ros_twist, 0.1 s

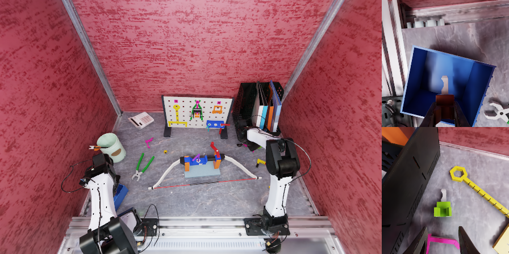R 432 -360 53, 23 -67 -70, -95 -32 -1, 38. L 132 430 101, 1 29 -96, 100 -8 -2, 23. Camera -111 64 879, 63 -2 -77, -1 -100 2

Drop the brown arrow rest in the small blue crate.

right_twist: {linear: {x: 0.000, y: 0.000, z: 0.000}, angular: {x: 0.00, y: 0.00, z: 0.00}}
right_gripper: {position: 0.039}
left_twist: {linear: {x: 0.005, y: 0.001, z: 0.002}, angular: {x: 0.00, y: 0.00, z: 0.00}}
left_gripper: {position: 0.000}
